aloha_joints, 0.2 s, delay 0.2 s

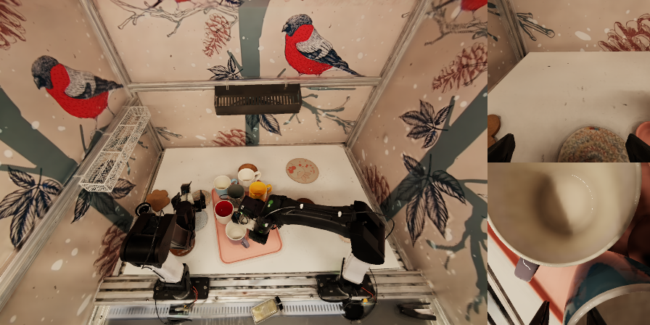R joints 62 101 76 -54 -3 -5, 162 19 87, 2 18 -98, 93 -38 -5, 30. L joints -4 91 10 67 -12 1, 360 315 93, 95 15 -26, 14 -99 -7, 93. Camera -124 59 873, 65 0 -76, -2 -100 -2
[-0.071, 1.590, 0.182, 1.166, -0.217, 0.013, 1.00, 1.087, 1.765, 1.320, -0.946, -0.050, -0.095, 0.32]

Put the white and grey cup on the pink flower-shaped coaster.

[-0.071, 1.590, 0.182, 1.166, -0.217, 0.013, 1.00, 1.087, 1.758, 1.320, -0.919, -0.044, -0.096, 0.00]
